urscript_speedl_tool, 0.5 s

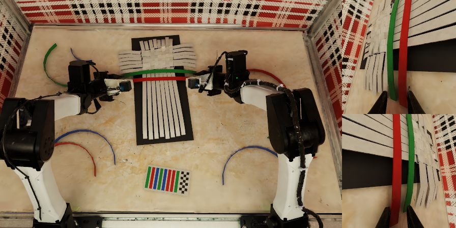R 103 838 511, -67 58 47, -1 -64 77, 26. L -173 829 492, 58 55 60, 14 66 -74, 26. Camera 859, 1 92 40, 100 -1 0

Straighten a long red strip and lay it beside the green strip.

speedl(in_tool([0.018, 0.001, -0.067, -0.03, -0.04, 0.10]), a=5) # right
rq_move(186) # right
speedl(in_tool([0.011, -0.002, -0.061, 0.00, -0.02, -0.06]), a=5) # left
rq_move(186) # left
